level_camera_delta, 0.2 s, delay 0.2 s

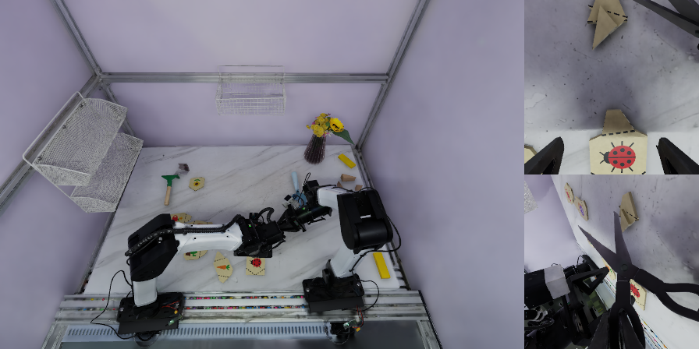R 60 814 393, -85 48 -22, 52 85 -14, 8. L -27 860 332, 2 96 28, 100 -1 -3, 85. Camera 904, 0 79 62, 100 0 0

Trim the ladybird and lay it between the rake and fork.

R500500500500500500492 L502498488501498502501
